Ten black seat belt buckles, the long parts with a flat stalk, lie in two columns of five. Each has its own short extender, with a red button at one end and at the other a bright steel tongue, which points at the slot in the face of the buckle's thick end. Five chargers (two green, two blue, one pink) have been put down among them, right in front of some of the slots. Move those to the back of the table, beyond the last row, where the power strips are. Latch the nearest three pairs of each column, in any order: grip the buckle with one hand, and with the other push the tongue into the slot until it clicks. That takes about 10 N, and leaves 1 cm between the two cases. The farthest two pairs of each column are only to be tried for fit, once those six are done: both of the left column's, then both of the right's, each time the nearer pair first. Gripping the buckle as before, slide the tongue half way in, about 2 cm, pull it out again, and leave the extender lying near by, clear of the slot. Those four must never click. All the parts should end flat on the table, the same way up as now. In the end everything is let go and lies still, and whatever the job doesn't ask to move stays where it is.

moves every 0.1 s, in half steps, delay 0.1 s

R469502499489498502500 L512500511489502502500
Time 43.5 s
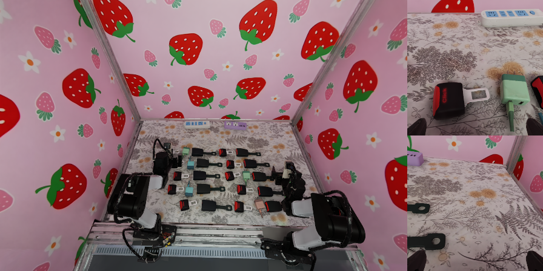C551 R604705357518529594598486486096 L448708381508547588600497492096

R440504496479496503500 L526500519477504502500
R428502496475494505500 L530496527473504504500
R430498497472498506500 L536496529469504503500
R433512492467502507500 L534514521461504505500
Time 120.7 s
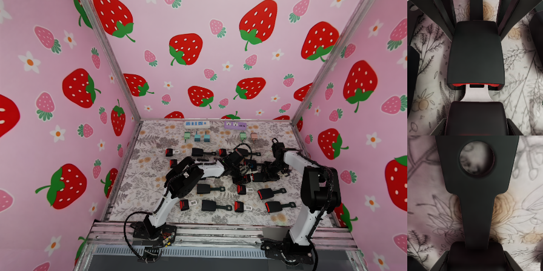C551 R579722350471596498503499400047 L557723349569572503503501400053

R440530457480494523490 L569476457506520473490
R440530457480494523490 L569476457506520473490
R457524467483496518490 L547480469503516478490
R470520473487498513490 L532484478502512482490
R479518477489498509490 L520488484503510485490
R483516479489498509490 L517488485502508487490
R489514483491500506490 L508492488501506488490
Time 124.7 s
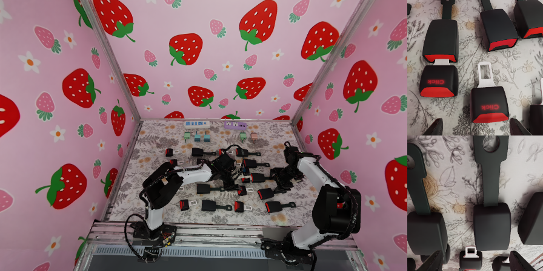C551 R585708332472596495512498401064 L542709336569572499500498400064

R487512472500488507500 L520510484505506496500
R488510478503488507500 L520510484503506495500
R488506485506490506500 L521510487504506493500
R487506487506490506500 L521510487504506493500
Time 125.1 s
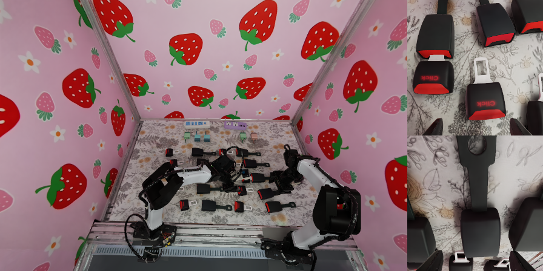C551 R585711329472596491515496401064 L541711334568573498499498400064

R488506485506490506500 L522512488504506493500
R488504489506492506500 L524506489504506493500
R487498491504492505500 L526502491504506493500
R486494496506494506500 L526502491504506493500
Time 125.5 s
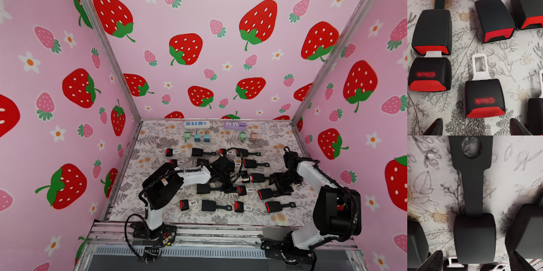C551 R585713327472596491518496402064 L541712334568573498499498400064

R486492496504494505500 L526502491504506493500
R486494496504496505500 L526502491503506495500
R486492493504496505500 L524502489503506495500
R487494494503496507500 L522502493502504497500
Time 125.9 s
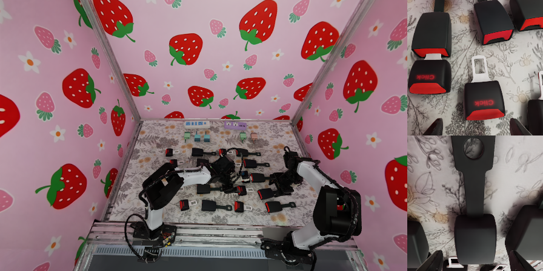C551 R585713328473596492519497402064 L542712333569572498498499400064

R489496495 L516506498
R489498498 L509508501
R492500497 L505508503
R495500497 L505502503
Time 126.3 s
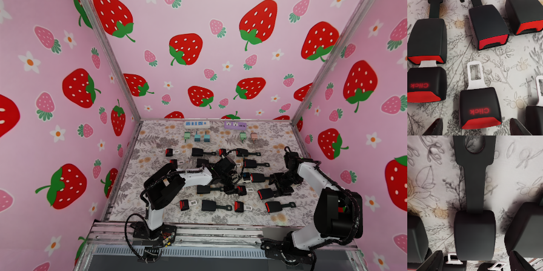C551 R585712327471596493520499402064 L543713332570571497496500400064

R497502498 L505496503
L503494502
L502496501
hold
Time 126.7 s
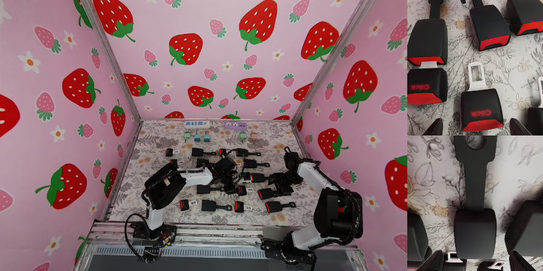C551 R584712327470595493520499402064 L544713333570571497496500400064

hold
R498510499 L509500497498494499505
R497518498 L519500493498490499505
R496526499 L523510491500484500500
R498532506 L522522496500480500500
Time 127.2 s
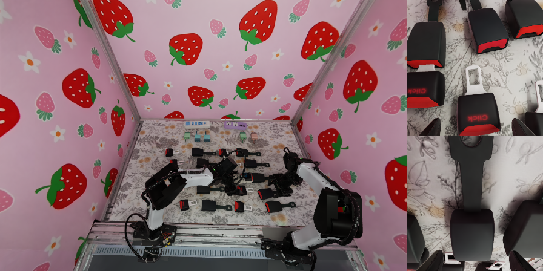C551 R584713326470595492521498402064 L546712331571571498497500400068

R501534510 L511532505500480500500
R502534511 L501540510499482502500
R502528508 L491540511498484503500
R501524510 L488540507498488503500
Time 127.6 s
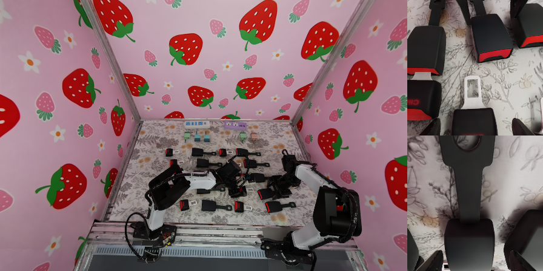C551 R583717326470595492521498402064 L549715331571570503503501400069

R502522508 L489536502499492502500
R502524508 L488534499
R501520506 L489532498
R502520508 L489530498
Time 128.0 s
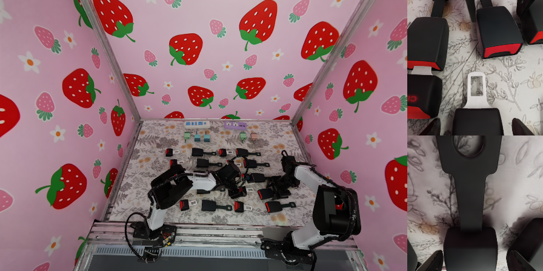C551 R583719326471595492521499402064 L549718331571570505506501400069

R502520508 L489532498
R501518506 L488530497
R502516504 L485528497497496505500
R502512504 L485522497497498505500
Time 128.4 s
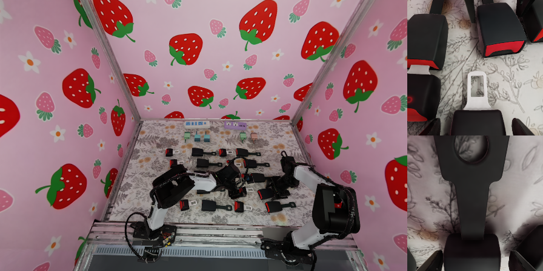C551 R583721326471595492521499402064 L549720332572569505506501400069

R501510506 L487520498
R502510504 L487520498
R501510503 L488520497
R501508503 L488518497
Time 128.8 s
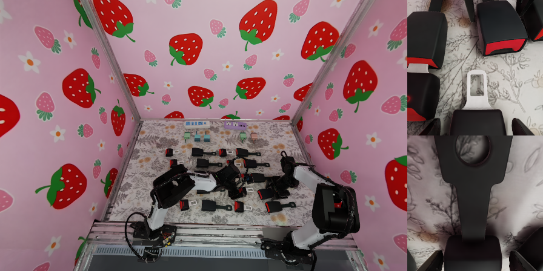C551 R583722327471595492521499402064 L549721331571570505506501400069

R501504503 L489512498
L494506501
hold
hold
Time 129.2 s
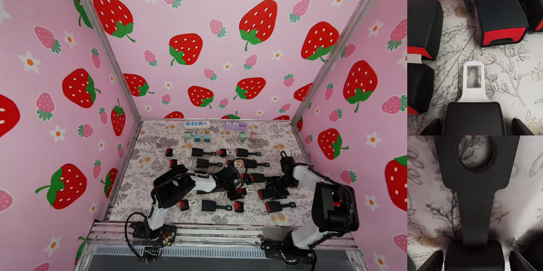C551 R584722327471595492521499402064 L548723331570571504506500400069

hold
R500500500501502498471 L499498502502498501471
R500500500501502498471 L499500502502498501471
R500500500501500498485 L500498500500500500484
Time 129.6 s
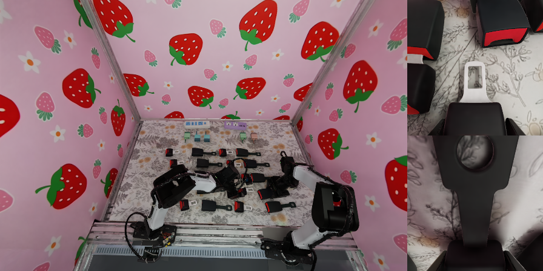C551 R583722327470595493520499402049 L548723331570571505507500400054

R501500498498500499489 L499498502500500500488
R501500496498500499489 L500498500500500500488
R499500497500500500489 L501500498500500500488
R501496498500506500490 L502490497500502500490
R503494499500514500490 L505480496499504502490
R503494502500518500490 L510482492501506503490
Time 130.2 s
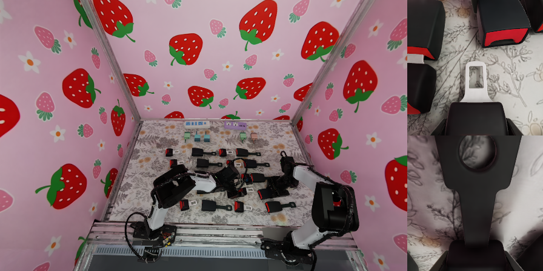C551 R583722327470595493519499402047 L548723331570571505507500400053

R503494502500518500490 L515482488501506503490
R503494502501518498490 L522482486501508503490
R504494505503514499490 L524484485500508500490
R503496507503516499490 L525488488501508498490
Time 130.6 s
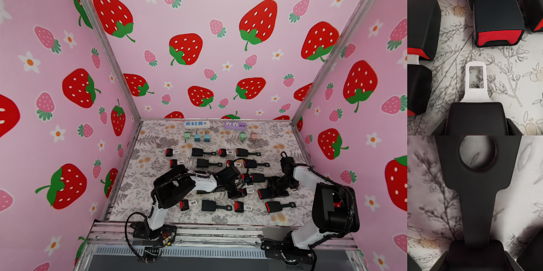C551 R583722327470595494512497401047 L548722330568573504506499400053

R504498508503518499490 L523492491501508498490
R504500508503518499490 L523496491501508498490
R505500511506514499490 L522494493501508498490
R505500511506510499490 L517492492501508498490
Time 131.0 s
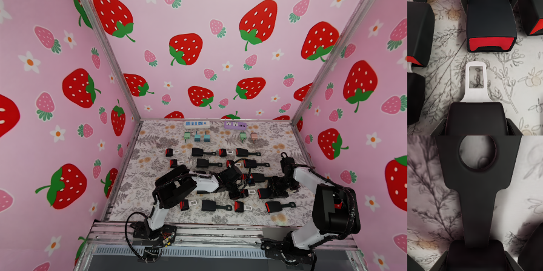C551 R583722326469595495505496400047 L550723329568573503505499400053

R505500511506506499490 L514492493500506500490
R505500511506504499490 L512492493500506500490
R505500511506504499490 L512492493501506498490
R505500511506504499490 L512492493501506498490
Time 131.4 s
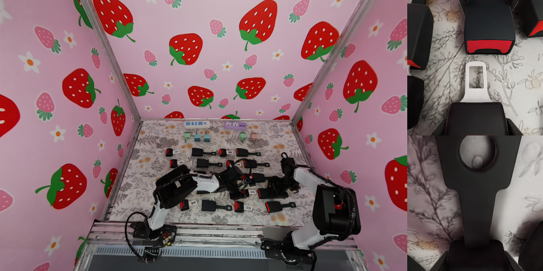C551 R583722326469595496503496400047 L551723329568573502504499400053

R505500511 L511492495501506498490
R505500511 L509494497
R505500511 L507494497
R505500511 L506494499
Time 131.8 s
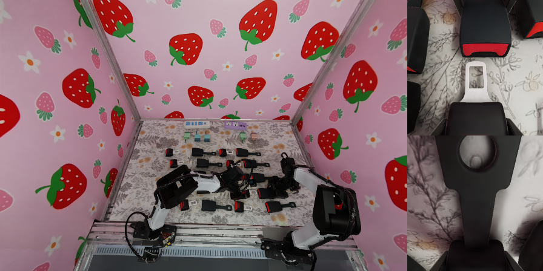C551 R583722326469595496502496400047 L552722328568574501502499400053

R505500511 L503494499
R505500511 L503494499
R505500511 L502496501
R505500511 L502496501
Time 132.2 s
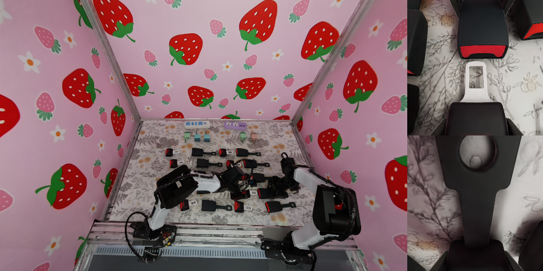C551 R583722326469595496502496400047 L552722328568573500502499400053

R505500511 L502496501
R505500511 L502496501
R505500511 L502496501
R505500511 L502496501
R505500511 L502496501
R505500511 L502496501
R505500511 L502496501
R505500511
R505500511
R506500509
R506500509
R506500509 L494508494
R506500509 L487520484
R506500509 L492526483
R504500508 L495534482
R504500508 L508528488
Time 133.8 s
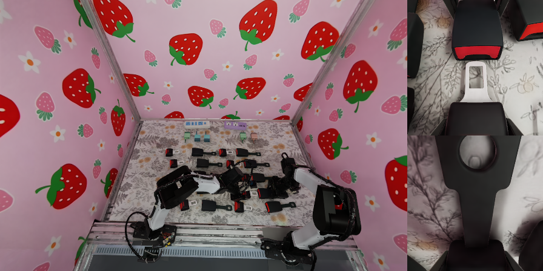C551 R583722326469595496502496400047 L553722326570571501500500400053

R504498508 L517530492498498506490
R504498508 L521526497497498508490
R504500508 L522520503497496508490
R498500503500500500490 L522510500497498508490
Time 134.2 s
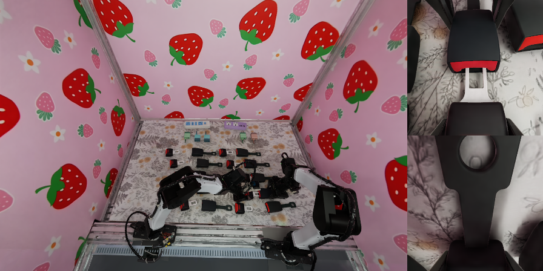C551 R583722326469595496502497400047 L557722326571570501500501400053

R491502499499500502490 L520502499496498509490
R484504494497498505490 L521500502498498506490
R481506492496498507490 L528500502
R477508487493498510490 L536494497502500494490
